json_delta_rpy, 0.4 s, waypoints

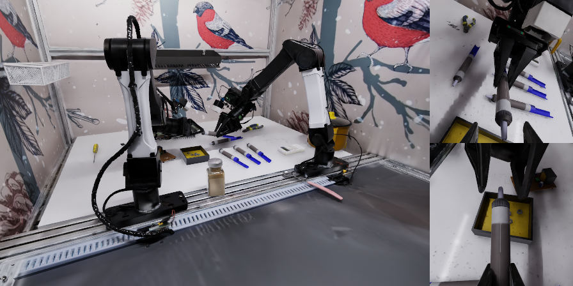R 287 -22 88, -12 82 -57, 99 15 0, 18. L 278 70 113, 13 -94 -32, -90 -25 37, 44. Camera -511 336 390, 85 -37 -37, -40 -92 0

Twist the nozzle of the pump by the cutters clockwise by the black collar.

{"right": {"position": {"x": 0.0, "y": 0.0, "z": 0.1}, "rotation": {"roll": 0.0, "pitch": 0.0, "yaw": 0.1}, "grip": 0.00}, "left": {"position": {"x": -0.8, "y": -11.3, "z": -5.5}, "rotation": {"roll": 0.1, "pitch": 0.2, "yaw": 0.2}, "grip": 0.37}}
